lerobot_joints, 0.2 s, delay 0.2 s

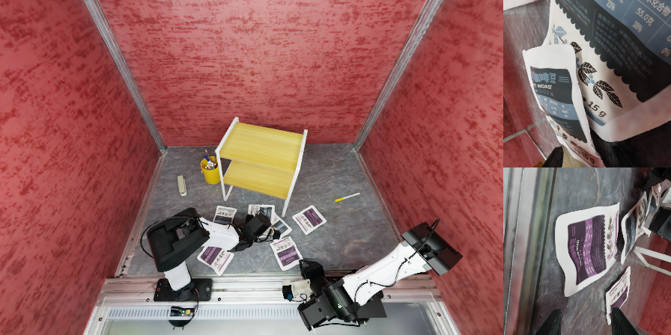R joints 115 70 29 -53 46 6, 57 -129 67, 69 24 -69, 64 23 73, 35. L joints -58 99 36 11 -28 60, 258 37 24, 69 -21 -70, -66 23 -72, 34. Camera -128 53 863, 64 0 -77, -1 -100 -1
{"right_j1.pos": 114.5, "right_j2.pos": 69.9, "right_j3.pos": 28.5, "right_j4.pos": -53.0, "right_j5.pos": 46.3, "right_j6.pos": 6.4, "right_grip.pos": 40, "left_j1.pos": -57.9, "left_j2.pos": 98.6, "left_j3.pos": 36.3, "left_j4.pos": 10.8, "left_j5.pos": -28.3, "left_j6.pos": 59.8, "left_grip.pos": 38}

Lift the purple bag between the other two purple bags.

{"right_j1.pos": 114.5, "right_j2.pos": 69.9, "right_j3.pos": 28.5, "right_j4.pos": -53.0, "right_j5.pos": 46.3, "right_j6.pos": 6.4, "right_grip.pos": 39, "left_j1.pos": -56.5, "left_j2.pos": 100.7, "left_j3.pos": 37.0, "left_j4.pos": 15.5, "left_j5.pos": -28.8, "left_j6.pos": 61.6, "left_grip.pos": 0}
